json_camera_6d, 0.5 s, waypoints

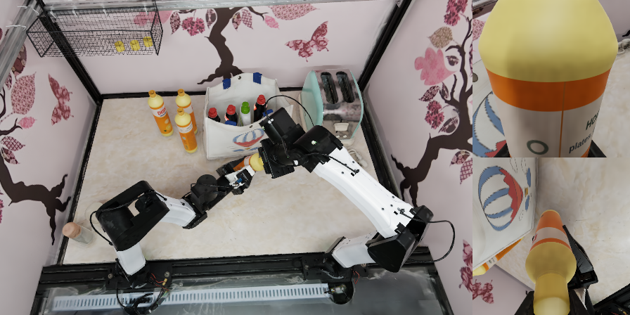R 79 9 804, -31 14 94, 31 95 -4, 27. L 38 26 921, 71 -58 39, 59 80 10, 46. Camera 962, -2 -50 -87
{"right": {"position": [0.079, 0.009, 0.804], "rotation": [0.899, -0.278, 0.339, 0.307, 0.951, -0.035], "gripper": 0.027}, "left": {"position": [0.038, 0.026, 0.921], "rotation": [0.376, -0.158, -0.913, 0.591, 0.800, 0.105], "gripper": 0.046}}

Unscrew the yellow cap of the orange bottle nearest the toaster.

{"right": {"position": [0.080, 0.009, 0.802], "rotation": [0.315, -0.922, 0.227, 0.899, 0.366, 0.239], "gripper": 0.000}, "left": {"position": [0.038, 0.026, 0.922], "rotation": [0.369, -0.159, -0.916, 0.591, 0.800, 0.100], "gripper": 0.002}}
